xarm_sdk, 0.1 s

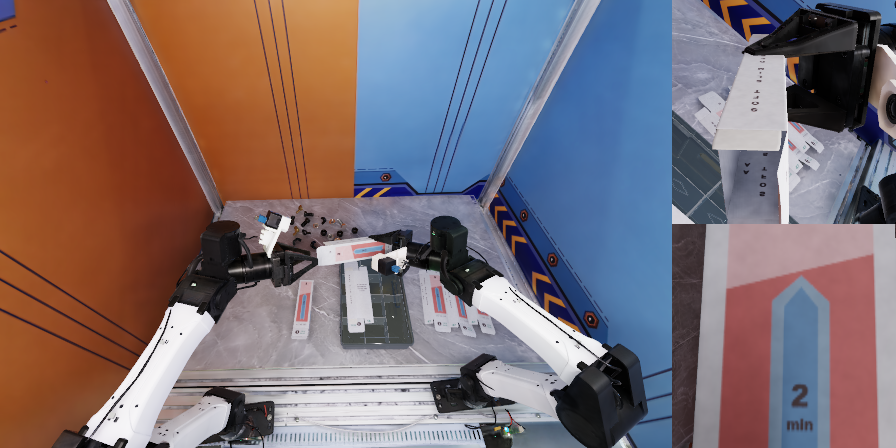R 298 -85 285, 52 82 -25, 54 -9 84, 48. L 242 76 339, 25 -93 -25, -78 -35 51, 48. Camera -123 35 847, 67 -4 -74, -10 -99 -3
right.set_servo_cartesian([297.7, -85.2, 285.2, 106.7, -29.3, 139.1])
right.set_gripper_position(422)
left.set_servo_cartesian([242.0, 76.0, 339.4, 116.0, -55.2, -6.7])
left.set_gripper_position(427)

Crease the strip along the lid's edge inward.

right.set_servo_cartesian([297.6, -85.1, 285.3, 106.7, -29.3, 139.1])
right.set_gripper_position(323)
left.set_servo_cartesian([246.2, 68.7, 335.4, 115.7, -54.8, -6.2])
left.set_gripper_position(413)
